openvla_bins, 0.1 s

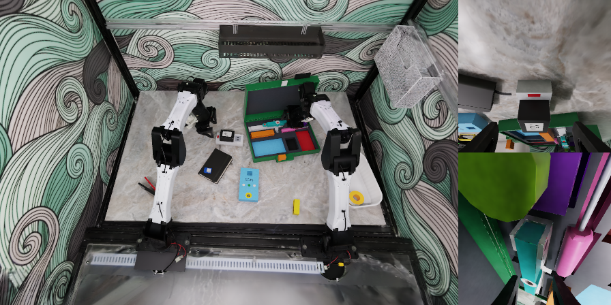R 255 -139 1120, -37 20 91, 15 98 -15, 35. L -72 -105 1078, 38 52 77, 13 -85 51, 74. Camera 956, -1 -51 -86

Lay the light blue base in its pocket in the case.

130 127 124 128 128 128 96 128 128 128 128 128 128 206
